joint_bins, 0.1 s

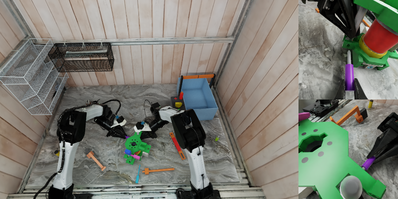R joints 23 124 82 -50 -60 -93, 296 -23 61, -36 79 -50, 91 42 -1, 12. L joints -14 142 99 -75 62 101, 326 65 29, -44 -80 -41, -89 33 32, 13. Camera -115 -96 903, 63 1 -78, -2 -100 -3

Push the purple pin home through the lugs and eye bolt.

128 128 128 128 128 128 0 128 128 127 129 128 127 0
